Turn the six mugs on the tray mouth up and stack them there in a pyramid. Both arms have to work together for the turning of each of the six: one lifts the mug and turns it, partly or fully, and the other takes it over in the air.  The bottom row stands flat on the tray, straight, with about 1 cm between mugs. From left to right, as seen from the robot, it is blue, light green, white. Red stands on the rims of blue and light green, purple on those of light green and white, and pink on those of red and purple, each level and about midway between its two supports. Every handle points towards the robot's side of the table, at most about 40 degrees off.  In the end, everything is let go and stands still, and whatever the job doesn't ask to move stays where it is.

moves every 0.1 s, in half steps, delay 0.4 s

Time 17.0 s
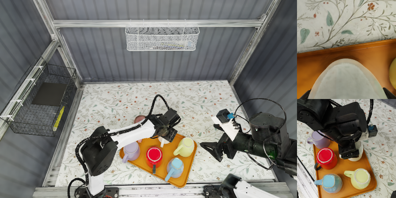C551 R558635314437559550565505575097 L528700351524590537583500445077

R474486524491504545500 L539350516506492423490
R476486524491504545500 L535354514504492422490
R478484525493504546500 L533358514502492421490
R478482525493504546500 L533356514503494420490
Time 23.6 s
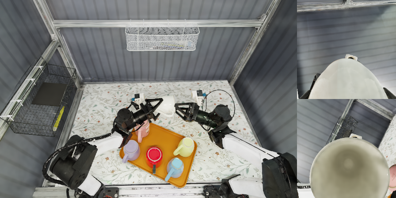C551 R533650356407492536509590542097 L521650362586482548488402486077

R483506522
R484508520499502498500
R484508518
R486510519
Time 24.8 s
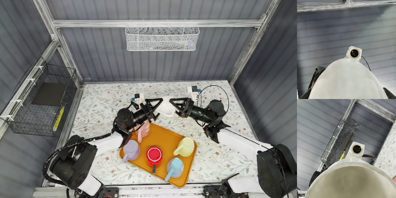C551 R528647360407491536508590543097 L521650362586482548487402485077

hold
hold
hold
hold
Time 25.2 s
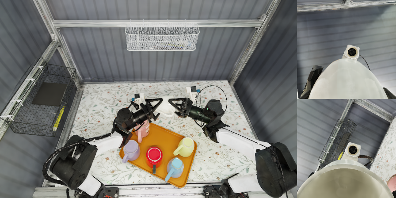C551 R527649361408493538510590542097 L521650362586482548487402485077

R500500500500498500460
R500500500500498500460
R500500500500498500460
R501502498500500500460
R501502498500500500460
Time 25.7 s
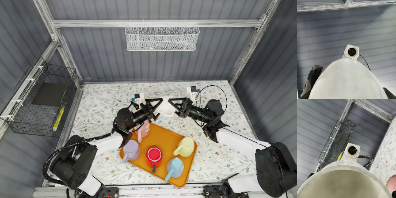C551 R527649362408493538510590542097 L521650362586482548487402485077

R503476497509500505490 L504532501490500505490
R504452493519500508490 L505560504480502513490
R504454493519500508490 L505560504480502511521
R504454493519500508490 L505558504480502511521
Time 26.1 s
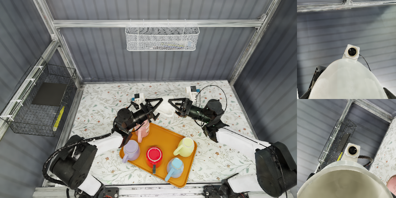C551 R527649362408493538510590542081 L521650362586482548488402485077

R504454493519500508490 L505558504480500511519
R504454493518500509490 L505558504480500511500
R504454493518500509490 L505558504480500511500
R504456493516500509490 L505558504480502511500
R504462495514500508490 L499556498482502511500
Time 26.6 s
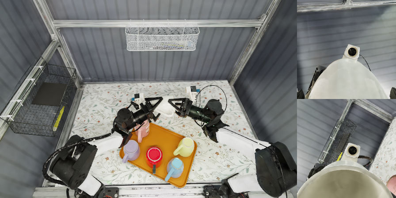C551 R527649362408493538510590542081 L521650362586482548488402485097

R504468495511500505490 L490550491485504508500
R504480495507500498490 L476552483485504508500
R507490498505500489490 L462554474483504508500
R511498499504502478490 L447560466481504509500
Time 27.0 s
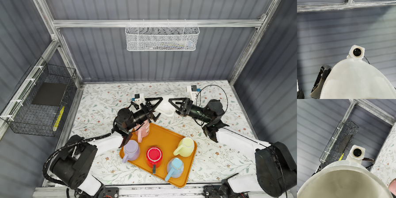C551 R527647362408491538509589545081 L521651362586483549488402487097

R513504498505502470490 L441558460480504511500
R518514495505504462490 L443562459480506517500
R518534495503504455490 L447564460478508525500
R513560491497506447490 L461556464479510529500
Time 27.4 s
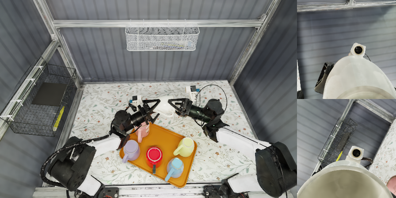C551 R527649361407494536512589545081 L517654360586484549489401488098

R512588495490508441490 L470546466484510533500
R512606495485510437490 L482544470486512533500
R509610492485508437490 L487546473488510534500
R506610487485508437490 L489538480490510535500
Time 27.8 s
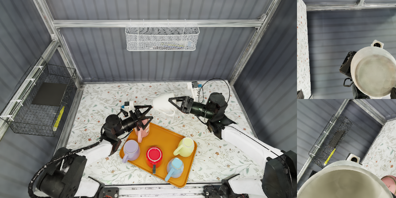C551 R528644361407503538524582553081 L507660355587494549496400495098

R506608485487506438490 L491528481492510533500
R508614488485508435490 L492520483497510532500
R512620489484508435490 L494520484499510533500
R514628487480510432490 L494520484498508535500
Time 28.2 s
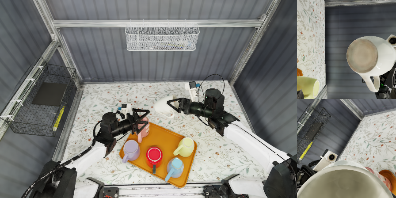C551 R529651362414525544547572551081 L503666352588510546511401501098

R518630482481510430490 L494518486498508535500
R521628479481510430490 L496516486500508535500
R524626476481508430490 L495518488501506534500
R528624477481508430490 L495520488501506534500
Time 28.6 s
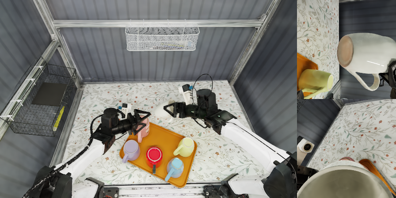C551 R528660362424545547565558549081 L503668351587525542526404502098

R530616475482506432490 L495524490499504531500
R532594476485506446490 L493520494500504523500
R533584474485504450490 L493520494498502520500
R530576475486504454490 L495516494499502516500
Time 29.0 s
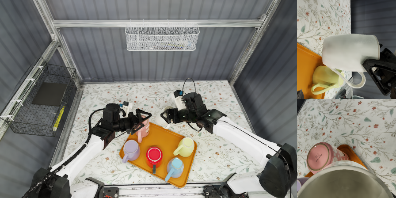C551 R527673361442566548581539544081 L502669350584537539540409500098

R526572476486502456490 L497510495500502515500
R526566474486500463490 L499506498500502513500
R531562473485500464490 L497504497501502511500
R531558473485500464490 L497504497502502509500
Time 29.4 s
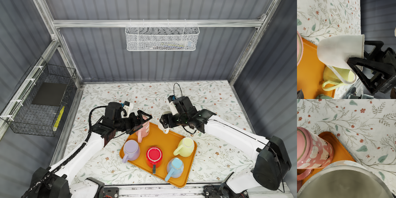C551 R528682360458577548588522542081 L501671349580546538550413499098

R526560474485500464490 L497504497502502509500
R527560472485500466490 L497502497502502509500
R527560470482500468490 L497500497502500507500
R527558470482498468490 L495498496502500507500
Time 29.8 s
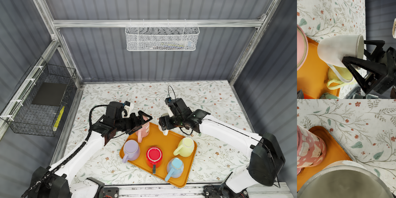C551 R527686359466581548590514541081 L501672349579550537554416499098

R527552472483500472490 L497498497
R529548473484500475490 L497498497
R531544472486500475490 L499494498
R533544472486500477490 L499494498
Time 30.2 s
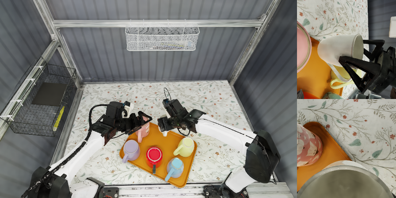C551 R526689359471583547591509541081 L500673349577552537556417498098

R531544472486500477490 L501492498
R531544472486500477490 L500492500
R531542473485500479490 L500492500
R528534477487498482490 L501494498
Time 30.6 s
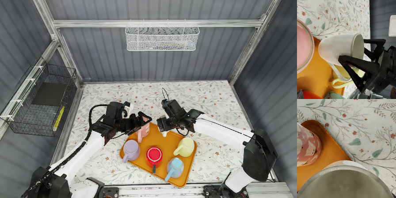C551 R526690359472584547591507541081 L500674349577553537557418498098

R522524481489500486490
R517516486494500492490
R509510492
R506506495
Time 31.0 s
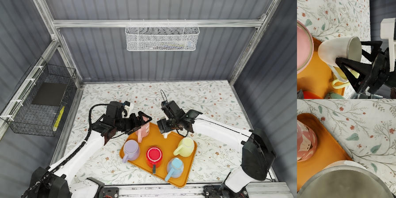C551 R527692358476586545591504541081 L500673349576553537558418498098

R503506497
R503504497
hold
hold
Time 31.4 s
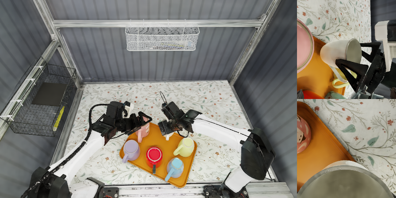C551 R530694356480589542591501541081 L500673348576553537558419498098

hold
hold
hold
R506500493
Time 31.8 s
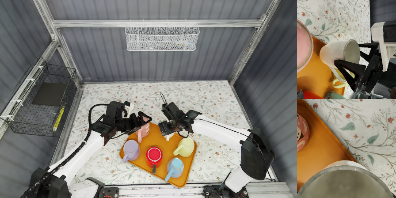C551 R530695356481589541591500541081 L500673348576553537558419498098

R514504487505500504490
R520506483505500506490
R517496484508500509490
R506482495511500512490
R499484502511500512490
R496488505510500509490
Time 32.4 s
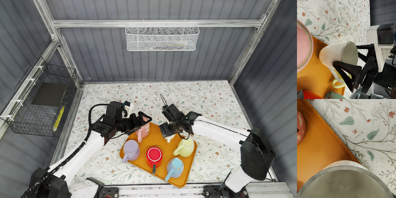C551 R531697354482590540591500541081 L500673348576553537558419498098

R496494505507500506490
R496492505507500506490
R496492505507502506490
R496494505505502506490
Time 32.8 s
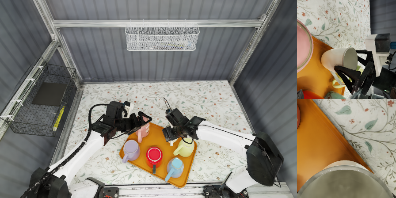C551 R535700350482589541591500541081 L500673348576553537558419498098

R496494505505502506490
R496492505
R497492503
R497492503
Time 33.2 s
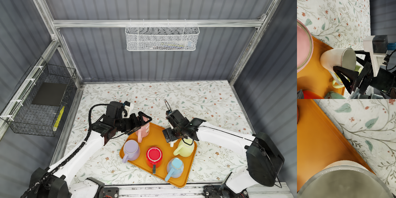C551 R535701350481589541591500541081 L500673348576553537558419498098

R497492503
R497492503
R498494501
R498494501
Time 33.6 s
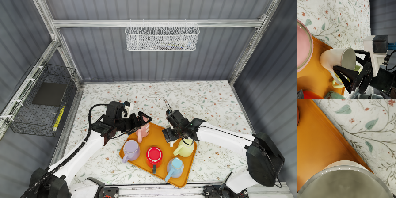C551 R535701350481589542591500541081 L500673348576553537558419498098

R499494502
R497494503
R497494503
R498494501
R499496502
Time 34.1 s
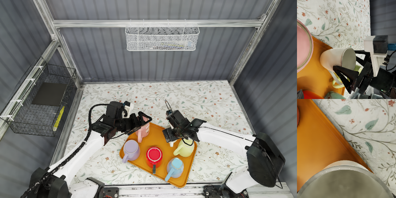C551 R535701350480588542591500541081 L500673348576553537558419498098

R499496502
hold
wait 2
R500504500499500498490
R500510500
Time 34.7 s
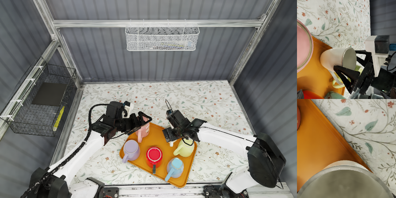C551 R535701351480588543591501541081 L500673348576553537558419498098

R500514500497500497490
R500518500495500494490
R502518501495500494490
R500518500495500494490
R500518500495500494490
R500518500495500494490
R500518500495500494517
R502518501495500494517
R500514500497500497516
R503512497
R506512495495500494500
R506510495495500494500
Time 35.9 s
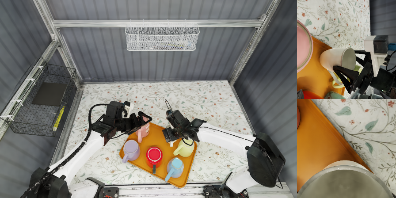C551 R535701351480588543591501541089 L500673348576553537558419498098

R509502490495500496500 L494510500500502508500
R512494487 L487520500501502517500
R513484483 L480524503504504530500
R512474481 L475534501502504542500
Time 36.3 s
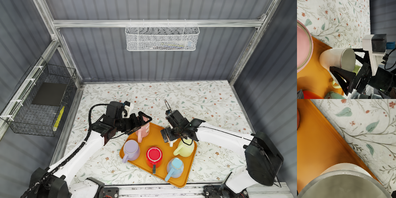C551 R534702351480588543591501541097 L500673348576553537558419498098

R510462480 L472538502502504551500
R510454480 L470542502502504557500
R509454478 L466546501502506563500
R509456476 L465548500504506566500
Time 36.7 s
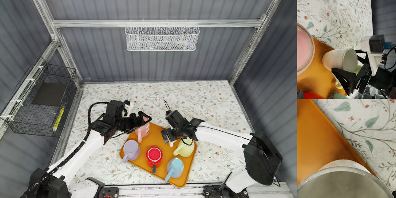C551 R536703350483590541591499541097 L499672349573556538563422494098

R512460474 L460550501504506566500
R512460474499498498500 L456552502504504566500
R514460475 L455554504506504566500
R513458477 L455554504506504566500
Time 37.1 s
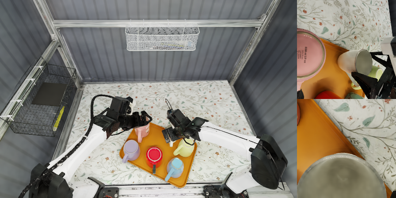C551 R537698349482589541592500540097 L498672350563567540576436488098

R513460477 L457552504504504564500
R510462480 L459548505504502557500
R509468482 L463542506501502546500
R509472484 L468538503501502540500
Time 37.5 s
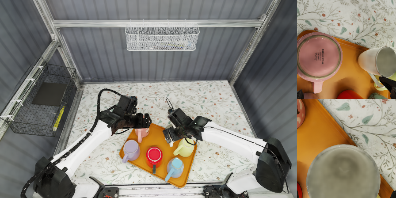C551 R537693346482590541591500541097 L496676351542580542591462481098

R509472484 L474534505500502535500
R508474486 L479532502499502531500
R506474487503500503500 L481532501497500526500
R506474487 L484532499495500524500
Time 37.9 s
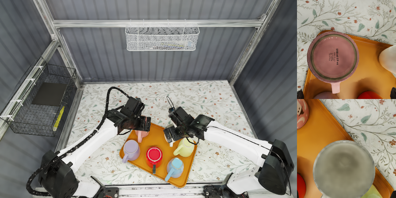C551 R538689345483590540591499541097 L493680352526586544596483477098

R503478488 L484528499496500520500
R503482490 L484524497496500515500
R504484493 L482520497496498513500
R504486493 L485520496494498513500
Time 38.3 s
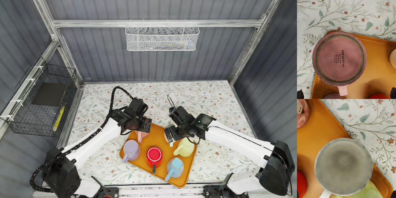C551 R538687344483590540591499541097 L493682353518587545597493475098

R504486493 L485520496494498513500
R502486492 L485520496495498511500
R501490496 L487518496495500511500
L490512497496500507500
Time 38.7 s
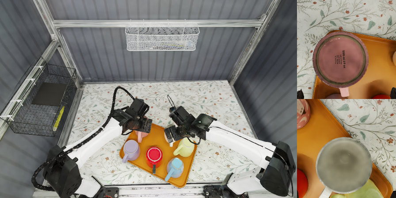C551 R538686344483590540591499540097 L493683353516588546597495475098

L493508496
L497504497
hold
hold
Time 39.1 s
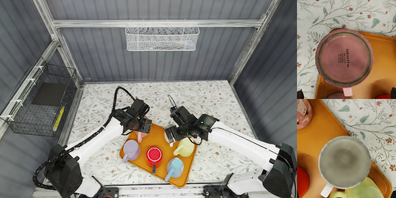C551 R539684343482589541591500541097 L491685353513589544597498475098

hold
L507510512502500499500
L513520527506502495500
L519542541507502496500
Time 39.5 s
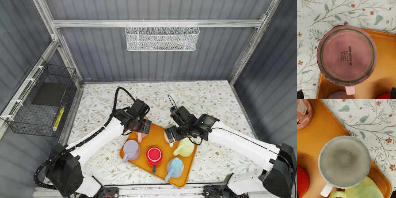C551 R539684343482589541591500541097 L491686353511589543597500475098

L521560548506502495500
L516570546
L510568545501500498500
L510554536
L510544530
L507536519501500496500
